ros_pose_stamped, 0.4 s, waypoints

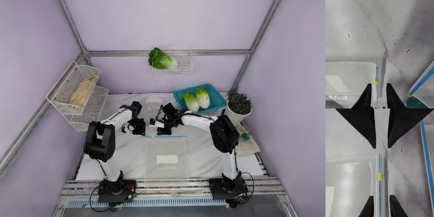R 303 78 86, -1 60 -80, 100 0 -1, 22. L 304 177 78, 0 -28 -96, 100 1 -1, 21. Camera -162 52 874, 65 0 -76, -1 -100 -1
right_pose: {position: {x: 0.3029, y: 0.0775, z: 0.0864}, orientation: {x: -0.673, y: -0.668, z: -0.221, w: 0.228}}
right_gripper: {position: 0.0217}
left_pose: {position: {x: 0.3042, y: 0.1774, z: 0.0777}, orientation: {x: 0.697, y: 0.703, z: -0.102, w: 0.099}}
left_gripper: {position: 0.0211}

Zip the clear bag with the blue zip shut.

right_pose: {position: {x: 0.3010, y: 0.1056, z: 0.0530}, orientation: {x: -0.672, y: -0.669, z: -0.223, w: 0.228}}
right_gripper: {position: 0.0210}
left_pose: {position: {x: 0.2983, y: 0.1649, z: 0.0492}, orientation: {x: 0.685, y: 0.685, z: -0.181, w: 0.171}}
left_gripper: {position: 0.0212}
